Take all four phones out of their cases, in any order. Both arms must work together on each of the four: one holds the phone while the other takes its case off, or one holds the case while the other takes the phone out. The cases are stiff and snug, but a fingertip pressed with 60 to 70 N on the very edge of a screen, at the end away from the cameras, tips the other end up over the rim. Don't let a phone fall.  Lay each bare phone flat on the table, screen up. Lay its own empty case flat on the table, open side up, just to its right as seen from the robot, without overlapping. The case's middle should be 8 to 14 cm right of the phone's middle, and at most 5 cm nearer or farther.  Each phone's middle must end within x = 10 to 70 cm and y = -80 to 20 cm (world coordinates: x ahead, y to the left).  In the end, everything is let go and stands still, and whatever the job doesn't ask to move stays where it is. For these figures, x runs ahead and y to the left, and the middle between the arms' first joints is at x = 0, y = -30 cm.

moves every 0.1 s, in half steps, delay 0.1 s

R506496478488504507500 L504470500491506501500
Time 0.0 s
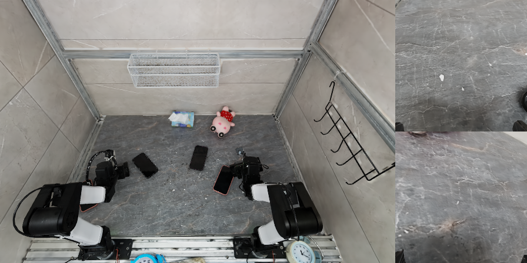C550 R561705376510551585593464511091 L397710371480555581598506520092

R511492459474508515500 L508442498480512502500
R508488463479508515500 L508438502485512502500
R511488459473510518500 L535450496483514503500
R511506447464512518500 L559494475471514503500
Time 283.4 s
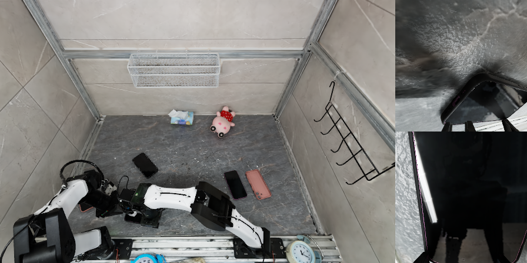C550 R456716308500600498514502599050 L420710313547588492577464552031

R503500512 L495490503475446512540
R503502512 L495492503475446512540
R504500514 L494494501475444512531
R504502514 L494496501475444512511
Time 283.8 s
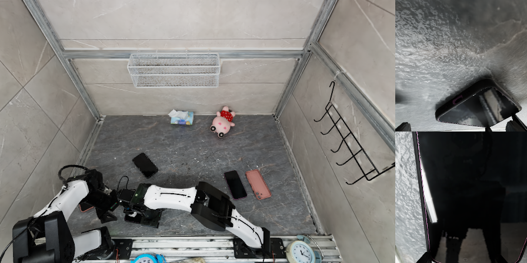C550 R456716307500600497514503599047 L421710313545589492563474573091

R504502514 L495496503475444512500
R504500514 L497500502475444512500
R504502514 L500502500475444512500
R504502514 L504504500478446513500
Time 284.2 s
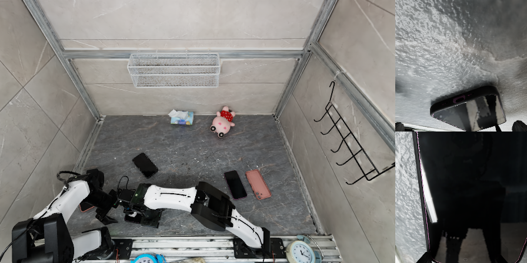C550 R456716307500600497514503599047 L422710313544589492546485588091

R504502514 L502504499483458510500
R504500514 L503506498484462509500
R504500514 L503506498487464510500
R504502514 L507508496487466510500
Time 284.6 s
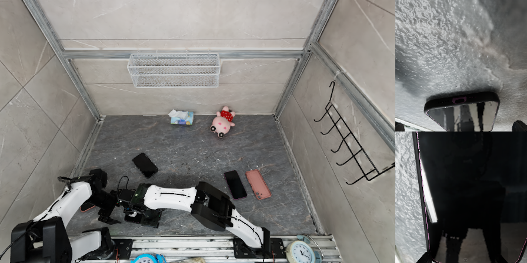C550 R456716307500600497514503599047 L424710313543590493528494596091

R504502514 L503506498489470509500
R504502514 L498502501492478507500
R504502514 L494500501494486506500
R504500514 L494500501497492506500
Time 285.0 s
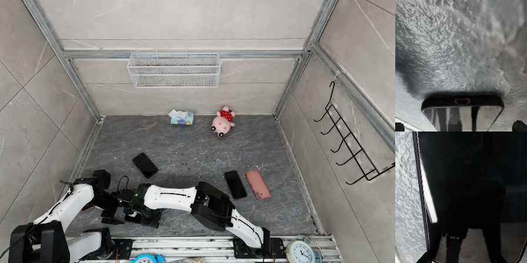C550 R456716307500600497514503599047 L425711313542591494516499599091

R504502514 L493500500499496505500
R504502514 L493500500499496505500
R504500514 L493500500
R504500514 L496498500
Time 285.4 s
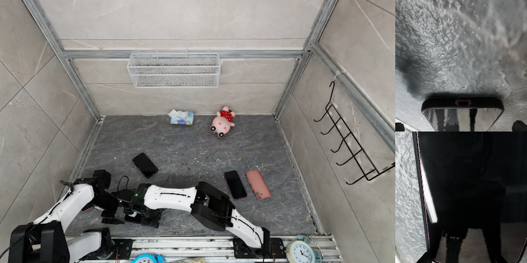C550 R456716307500600497514503599047 L425711313540591494514501599091

R504500514
R504502514
R504502514
R504502514
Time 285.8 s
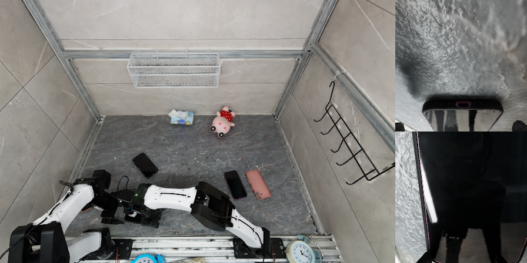C550 R456716307500600497514503599047 L425711313540592494513501599091

R504490514504502500537 L496496500507516496460
R504476514504502500537 L488494500513532495460
R502476503500502500521 L484492500518544492460
R497476488 L485490502520552491461
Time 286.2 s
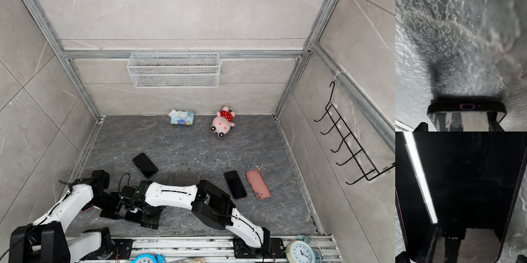C550 R457715311500600500516499599083 L423711313540592494520498598048

R496476489 L488488503522558490471
R496478489 L490488503526560489490
R496478489 L495490503526560489500
R496478489 L499494503527560487500
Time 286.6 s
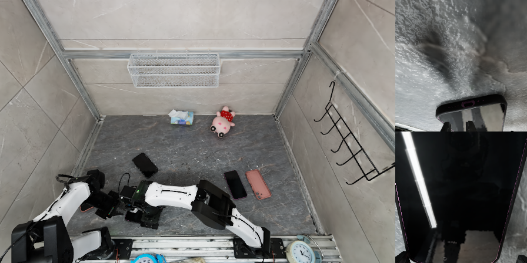C550 R457715311501600500516499599083 L420711313541591493545487588014

R495478491 L502494503527560487500
R494480494 L503494505527558487500
R495484499 L504494507529558486500
R496486500 L505494509529556486500
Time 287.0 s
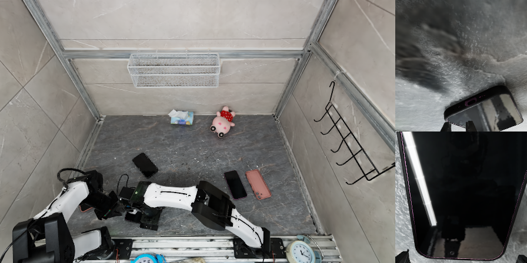C550 R457714310502600500516500599083 L420711312542590491566476571014

R494488501 L505494509529556486500
R494488501 L505494509530556485500
R496490500 L505494509530556485500
R497490502 L503494510530556485500
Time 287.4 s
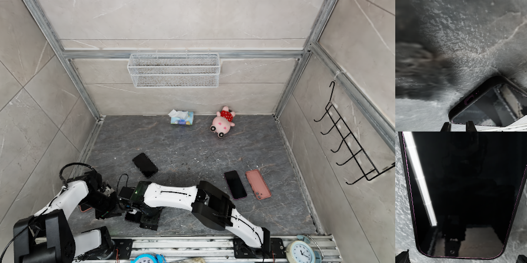C550 R457714310502600500516500599083 L419712312544589490580466550014

R497490502 L505494509532556484500
R497490502 L505494509532556484500
R497492502 L505498509532556484500
R497492502 L507502508532556484500
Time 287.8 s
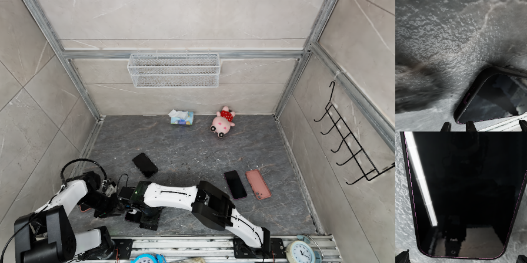C550 R457714309501600500516500599083 L418712312546588490587458527014

R497492502 L509506507532552484500
R498494501 L510510508532550484500
L510512508529540486500
L510510506521528488500
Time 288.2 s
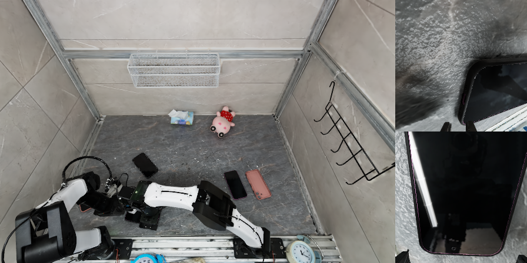C550 R456712310500600500516500599083 L418713312547587489588452500014

L509506504513516490500
L509502507509508492500
L509502504507506491500
L509502504507504491500
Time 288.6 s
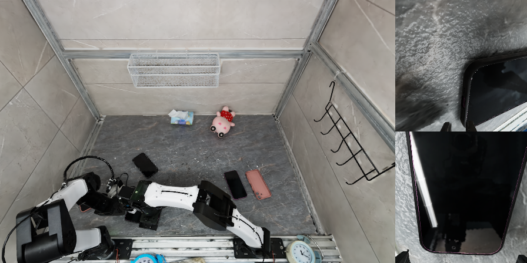C550 R456712310500600500516500599083 L418714312548587489587451491014

L508502502505502493500
L505500501
hold
hold
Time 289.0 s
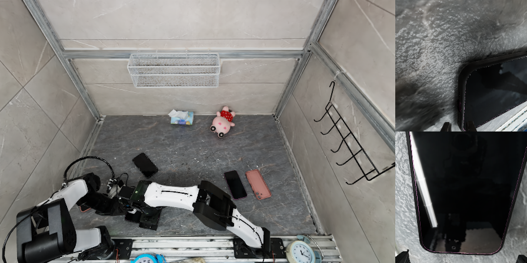C550 R456712310500600500516500599083 L419714312550586491585449488014

hold
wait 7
R502504499499502498500 L505504504498502501500
R502506499499504498500 L510506508497504502500
R499506498 L511508510
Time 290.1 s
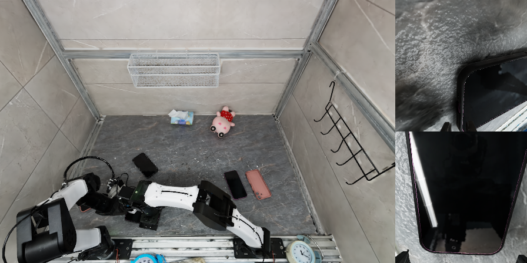C550 R457712310500600500516500599083 L420714313551585490585448489014

R499512498499504498489 L509508511
R499518498499502498489 L506510510
R500518500499502498493 L507512508
R502516499 L509514504
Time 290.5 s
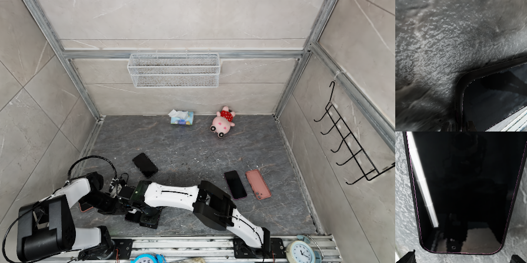C550 R457713309501600500517500598073 L421716313550586489585449488014

R500514500 L506510503
R497512499 L505504504
R497512499 L505504504
R497512499 L505504504
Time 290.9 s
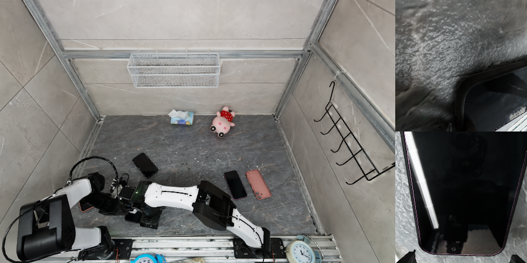C550 R457713309501600500518500598073 L421717313550586489585449488014

R500512500 L505504504
R500512500 L505504504
R500512500 L503504505
R502512499 L503502505
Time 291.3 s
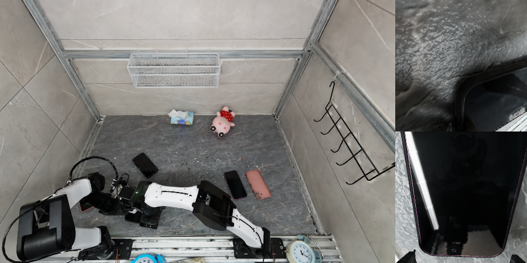C550 R457713309500600500518500598073 L421717313550586488585449489014

R502510499 L503502505
R502508499 L503502505
L502502503
L502502503
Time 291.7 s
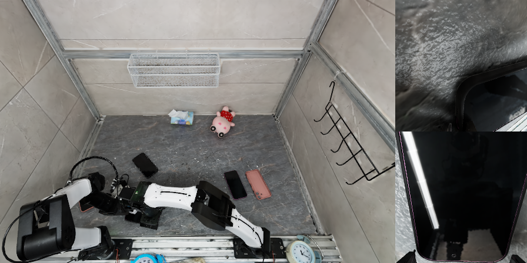C550 R457714309501600499518500598073 L421717313550586488585449489014

L502502503
L502502503
L499512503502504503500
L494518501504504507500
L491524501503504510500
L493522500502504508500
L489528497502506511500
L486532496503506512500
L483538498502508515500
L481542495503508517500
L480542498503508517500
L479540500506508518500
L479538503506508518500
L479538503506508518500
L479538503506508518500
L479538503506508518500
L479538503506508518500
L480538505506508518500
R500506500 L480538505506508518500
R500512500 L480538505506508518500
R500514500 L480538502506508518500
R502514499 L480538502506508518500
R500510500 L479538503506508518500
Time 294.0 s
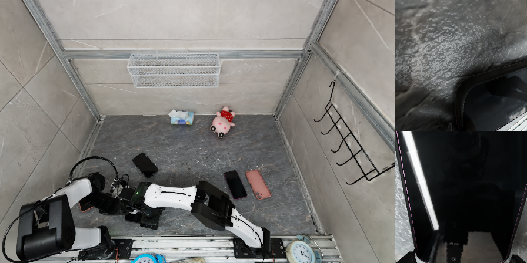C550 R457715309501600499518500598073 L421717313550586488585449489014

R501508502 L480538505506508518500
R500508500 L480538505506508518500
R500510500 L479538503506508518500
R500508500 L480538502506508518500
R500508500 L480538502506508518500
R500508500 L479538503506508518500
R500508500 L480538505506508518500
R500500500 L480538505506508518500
R500490500 L479538503506508518500
R500490500 L480538502506508518500
R501490497 L480538502506508518500
R501492497 L480538505506508518500
R501494497 L479538503506508518500
R501500497 L479538503506508518500
R501506497 L480538502506508518500
R501508497 L479538503506508518500
R501508497 L480538505506508518500
R501508497 L480538505506508518500
R501508497 L479538503506508518500
R502508499 L480538502506508518500
R501508497 L480538502506508518500
R501508497 L479538503506508518500
R501508497 L480538505506508518500
R501508497 L479538503506508518500
R501508497497500499500 L479538503506508518500
R501510497 L479538503506508518500
R501510497 L480538505506508518500
R501510497 L479538503506508518500
R501510497 L479538503506508518500
R501510497 L479538503506508518500
R501510497 L479538503506508518500
R501510497 L479538503506508518500
R500510496 L479538503506508518500
R500510496 L479538503506508518500
R500510496496500500500 L480540502506508518486
R501510497494500501500 L481542504506508518486
R500510496494500501500 L474544499504508523494
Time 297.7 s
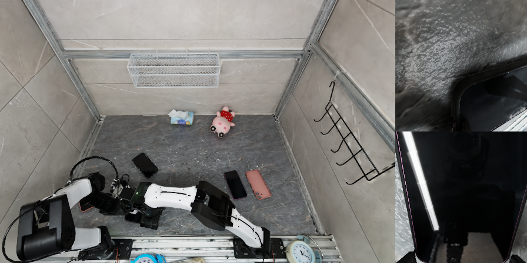C550 R457715309501600499518501598073 L422716313551585488584448488007

R500510496 L476544495502506520495
R500510496 L476540502505506520500
R500510496 L476540502505504520500
R500510496 L476540502505504520496
R499510494 L476540502504504519496
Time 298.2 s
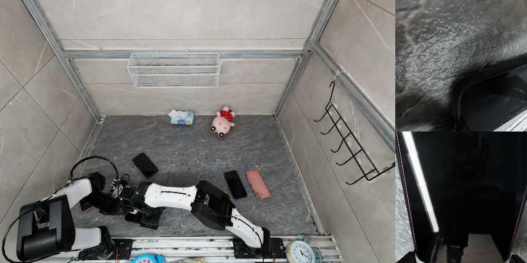C550 R457715309501600499518501598073 L422716313551586489585448487005

R499510494 L476540502504504519497
R500510496 L476540502504504519497
R500510496 L476540502504504519497
R500510496 L476548502505504520497
R500510496 L474554503504506523497
R499508494 L471556503505506525497
R499508494 L468560505506506526497
R500508496 L468560505506506526497
R500506496 L468558505506506526497
R500506496496498500495 L468558505506506526497
R500506496496498500495 L468556505506506526497
R499506494496498500490 L467556503506506526497
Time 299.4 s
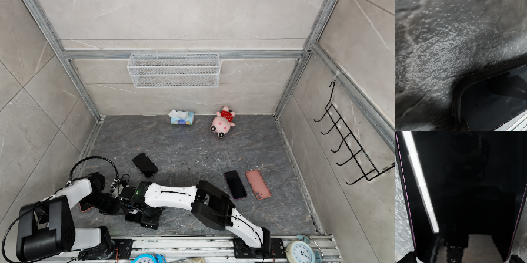C550 R457715309501600499518501598072 L422716313550586489585448486004

R499506494496500500495 L465554504506506526497
R500506496496500500490 L465554504506506526497
R501506495495498499495 L465552504506506526497
R500506493 L465552504506506526497
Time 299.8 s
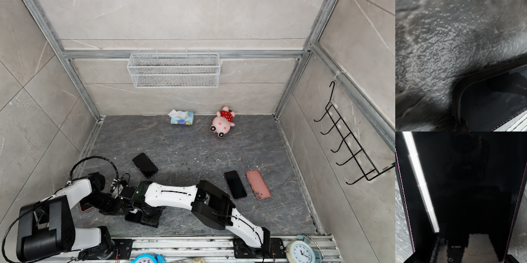C550 R457715310500600499519501598061 L422716313550586489585449486004

R501506490 L464548505506506526497
R501506490 L462542506506506526497
R501506490 L459536505506506526497
R500500500500500500500 L500500500500500500498
L500500500
L497504495
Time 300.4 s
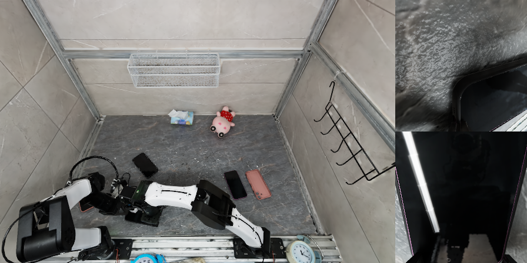C550 R457715310500600499519501598060 L422716313550586489585449486003

L498504497
L497502495
L495500496
L495498496
L495498496
L497498495
L497498495
L497498495
L495498496
L497498495
L497498495
L497498495
L497498495
L497498495
R500490500500500500523 L493490495498502501514
R500480500500500500523 L488484495498502501513
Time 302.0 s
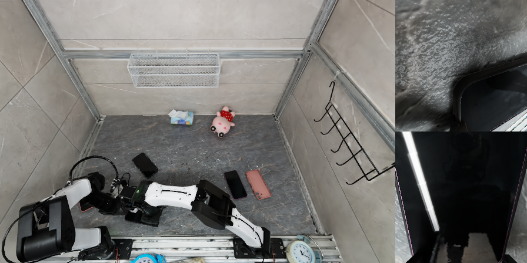C550 R457715310500600497519503598070 L421716313550586489585449486004

R500482500502500499514 L489484497498500501509
R499482498 L490484499
R497480502 L490486503
R497480502 L490486503
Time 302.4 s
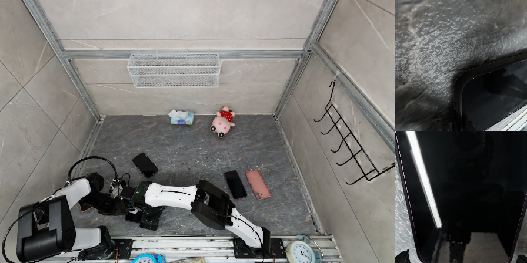C550 R457715309500600497519503598083 L421716313551585488584448487013

R497480502 L492488502
R497480502 L492488502
R497480502 L492488502
R497482502 L492490502
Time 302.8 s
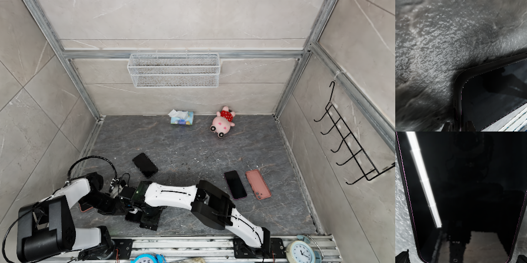C550 R456715309500600497519503598083 L421715313551585488584448487013

R498486501 L496494500
R500490500 L496498498
R500494500
R498494501
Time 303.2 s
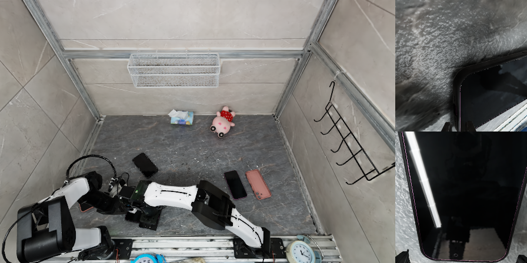C550 R456714309500600498519502598083 L420714313551586488584448486013

R498494501
R498494501
R498496501
R498496501
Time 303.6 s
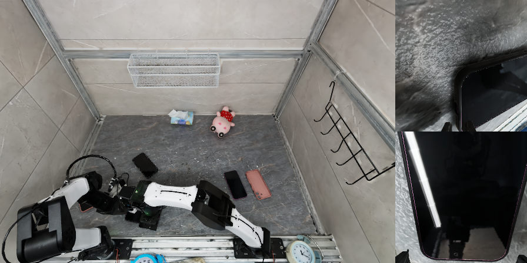C550 R456714309501600498519502598083 L420714313550586488585449486013

R498496501
R498496501
R498496501
R498496501
R498496501
R498496501
R498496501
R498496501
R498496501
R500496500
R500496500
R501498502500498500489 L504504507500496500500
R503498501500496500489 L507506512502494499500
R504500500500496500494 L510506513502494499500
R504502500 L511510507
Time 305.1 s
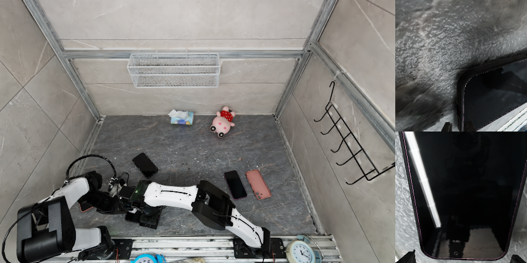C550 R456713310500600498519502598073 L420714314549586490586450487013

R504506500 L515512503
R507510500 L517516497
R507512500 L519518493497498495500
R509512499 L519516489494498494500
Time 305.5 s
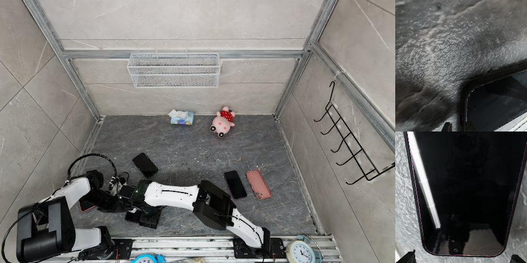C550 R456712310499600499518501598073 L420715316548587492586451487013

R509512499 L517512490494498494500
R507512500 L515510489494498494500
R504508500 L515508489494498494500
R502504499 L514508487494498494500
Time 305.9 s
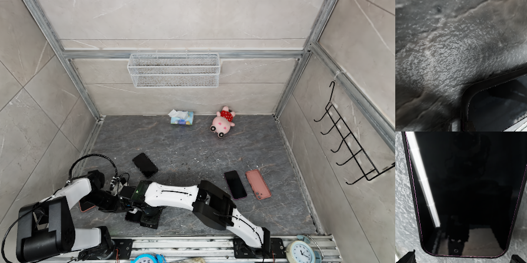C550 R457713309500600498517502598073 L420716316548588492587452487013

R502506499 L515508486494498494500
R502504499 L512506488494498494500
L508502493
L506502494
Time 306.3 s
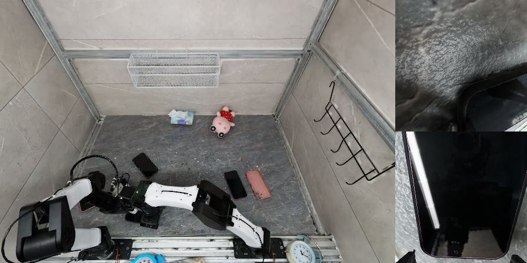C550 R457714309500600498517502599073 L421717315549587491586450488013

L506502494
L504502495
L504502495
R501504502 L501510495498502501500
R502506503 L497516495499502503500
R502508503 L494522494499504505500
R501508502 L494522494499504505500
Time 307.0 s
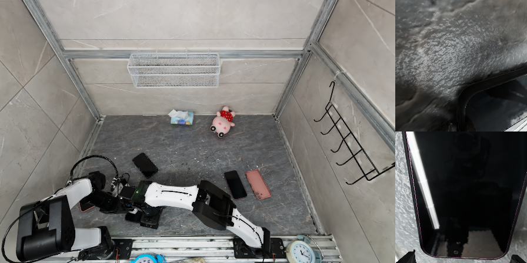C550 R457714309500600498517502599073 L422717315549586491586450489013

R501506502 L493526492500504507500
R501506502 L490530492499504510500
R501506502 L488536491500506512500
R501506502 L485540490501506513500
R501504502 L486538492501506513500
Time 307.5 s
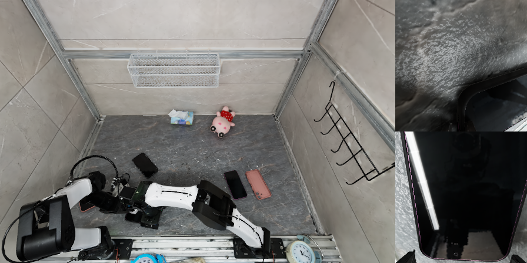C550 R457714310500600498517502599073 L422717315550586491586450489013

L484536496502506515500
L485536497504506514500
L485536497504506514500
L485534497504506514500
L485534497504506514500
L485534497504506514500
L485536497502506515500
R500508500 L484536496502506515500
R500514500 L485536497504506514500
R502518499501500497500 L483534498504506514500
R505522497500500496500 L483534498504506514500
R506524499499500494500 L485534497504506514500
R510528497498500492500 L484536496504506514500
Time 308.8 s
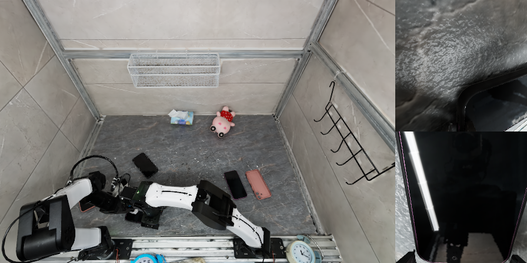C550 R457715310500600498517501599073 L422717315550586491586450489013

R510530497498500492500 L484536496502506515500
R510530497498500492500 L484536496502506515500
R510530497498500492500 L483534498504506514500
R510530497498500492500 L483534498504506514500
R510530497498500492500 L483534498504506514500
R510528497498500492500 L484534496502506515500
R510528497498500492500 L484534496502506515500
R510528497498500492500 L484536496502506515500
R510528497498500492500 L484536496502506515500
R510532497499500491500 L484536496502506515500
R510536497502500492500 L484534496504506514500
R510536497502500492500 L482534497504506514500
R510536497502500492500 L482534497504506514500
R510536497499500491500 L484536496502506515500
R510534497498500492500 L484536496502506515500
R510534497498500492500 L482536497504506514500
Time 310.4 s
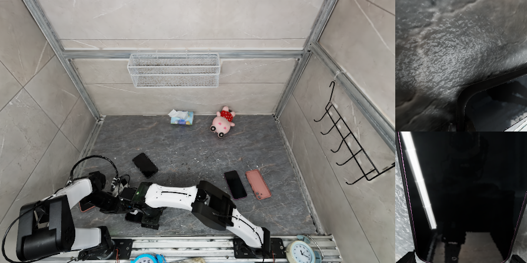C550 R457715310501600500516500599073 L422717315550586491586450489013

R510534497498500492500 L483534498504506514500
R510534497498500492500 L483534498504506514500
R510534497498500492500 L483534498504506514500
R510534497498500492500 L482536497504506514500
R510534497496500493500 L484536496504506514500
R503516498496500498500 L482536497504506514500
R497496502498500501500 L483534498504506514500
R497494502 L483534498504506514500
R495490503 L483534498504506514500
R495490503 L484536496502506515500
R493490504 L484536496502506515500
R492492502 L484536496504506514500
R492492502 L482534497504506514500
R492492502 L483534498504506514500
R492492502 L482534497504506514500
R492492502 L482536497502506515500
R494492501 L484536496502506515500
R497496499 L482534497504506514500
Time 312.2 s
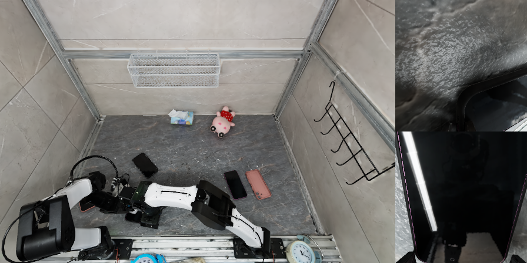C550 R456715310500600500516500599073 L422717315550586491586449489013

L484536496502506515500
L482534497502506515500
L482534497504506514500
R501498495 L484536496502506515500
R503498494499500498500 L483536494502506515500
R503498494 L482534497502506515500
R501498495 L482534497502506515500
R500498496 L484536496502506515500
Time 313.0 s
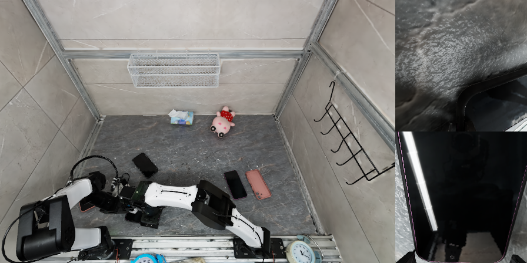C550 R457714310501600499516501599073 L422717315550586491586449489013

L483536494502506515500
L483536494502506515500
L484536496502506515500
L484536496502506515500
L482536497502506515500
R501504497 L482534497502506515500
R500506496 L484536496502506515500
R500506496 L483536494502506515500
R500506496 L483536494502506515500
R500506496 L482536497502508515500
R500506496 L482536497502508515500
R501506497 L483536494502506515500
R503506498 L483536491502506515500
R504506500 L483536494502506515500
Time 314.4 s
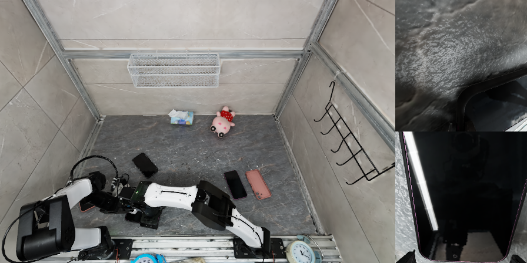C550 R457714309501600499516501599073 L422717315550586491586449489013

R503504501 L482534497502508515500
L482536497502508515500
L483536494502506515500
L483536491502506515500
L483536494502508515500
L482536497502508515500
R498498501 L482536497502506515500
R498494504 L483536494502506515500
R498494504 L483536494502508515500
R496494505 L482536497502508515500
R493494504 L481536495502508515500
R493494504 L483536494502506515500
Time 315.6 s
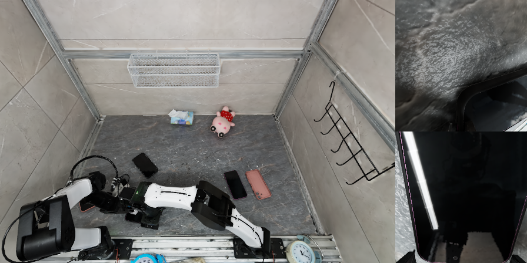C550 R457715309501600499516501599073 L422717315550586491585449489013

R495494503 L483536491502508515500
R499496503 L483536494502508515500
L481536495502506515500
L483536494502508515500
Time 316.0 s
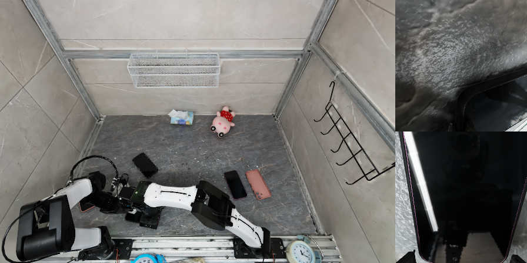C550 R456714310500600499516501599073 L422717315550586491585449489013

L483536494502508515500
L483536494502508515500
L483536494502506515500
L483536494502508515500
R500506500 L483536494502508515500
R500512500 L481536495503508517500
R500518500 L483536494502506515500
R500518500 L483536494502508515500
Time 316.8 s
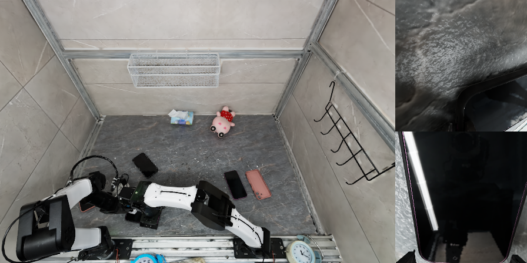C550 R456715310501600499516501599073 L422717315550586491585449489013

R502516499 L481536495502508515500
R504514500 L481536495503508517500
R504512500 L483536494502508515500
R504512500 L483536494502506515500
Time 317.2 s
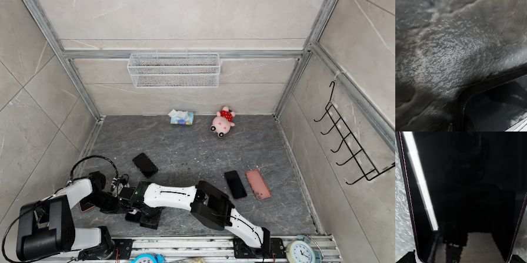C550 R456715310501600499516501599073 L422717315550586491585449489013

R504512500 L481536495503508517500
R503510498 L481536495503508517500
R503510498 L481536495503508517500
R503510498 L481536495502508515500
R504498500 L481536495502506515500
R504488500 L481536495503508517500
R509488499 L483536494502508515500
R512488500 L481536495503508517500
R510490501 L481536495503508517500
R509494499 L483536494502508515500
R509498499 L481536495502508515500
R509504499 L481536495503506517500
R509510499 L483536494502508515500
